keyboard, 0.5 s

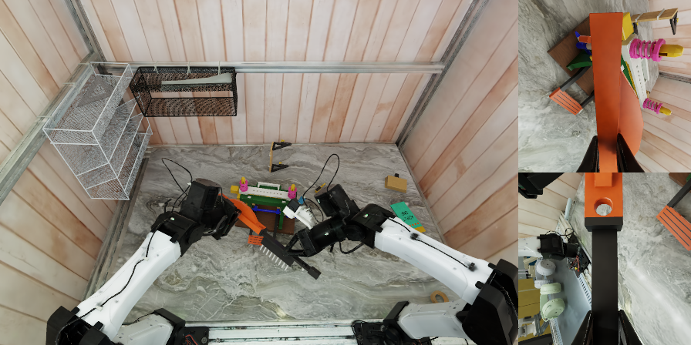R 82 702 303, -77 63 -13, 48 70 53, 23. L -63 691 407, 48 70 53, 46 -71 53, 16. Camera 887, 0 78 63, 100 0 0

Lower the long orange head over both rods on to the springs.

R> a3 w3 x23 L> r1 x16
